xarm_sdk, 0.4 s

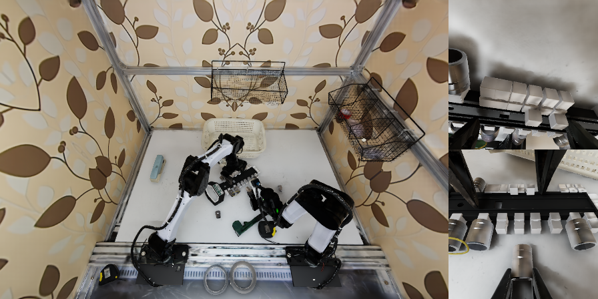R 280 -78 17, 71 46 -53, 53 -85 -3, 19. L 363 -5 33, -22 -22 -95, 74 -67 -2, 89. Camera -137 43 890, 62 2 -78, 1 -100 -1
right.set_servo_cartesian([279.8, -78.3, 17.1, -177.2, -58.1, 29.6])
right.set_gripper_position(172)
left.set_servo_cartesian([362.6, -5.1, 33.2, -178.7, 18.1, 48.3])
left.set_gripper_position(819)

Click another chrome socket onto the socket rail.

right.set_servo_cartesian([282.4, -75.6, 22.3, -176.5, -59.4, 29.2])
right.set_gripper_position(51)
left.set_servo_cartesian([357.4, -8.2, 16.2, -177.3, 18.5, 47.6])
left.set_gripper_position(828)
